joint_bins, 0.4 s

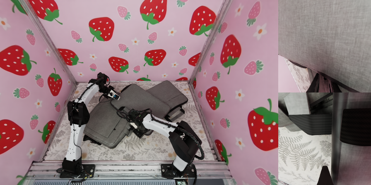R joints 47 97 65 -54 1 -1, 215 -85 54, 6 5 -100, 73 -69 1, 0. L joints -11 144 135 -63 27 116, 530 125 76, 19 -50 -85, -71 53 -47, 17. Camera -92 -88 879, 63 1 -78, 0 -100 -2

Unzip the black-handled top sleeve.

128 128 128 128 128 128 0 128 128 128 128 128 128 0
